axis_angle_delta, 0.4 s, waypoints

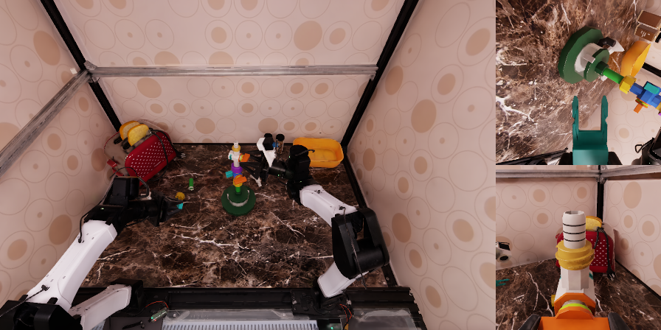R 388 -55 289, 36 93 -1, 93 -36 -3, 45. L 265 179 190, 46 -65 -61, 64 -24 73, 20. Camera -131 -52 878, 64 -1 -77, -1 -100 1

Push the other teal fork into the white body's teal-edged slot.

right position: 0.3 -0.2 -0.3; rotation: -0.02 0.03 1.00 10.9; gripper: 3.4
left position: 1.5 -6.2 5.0; rotation: -0.48 -0.62 -0.62 26.0; gripper: 0.7
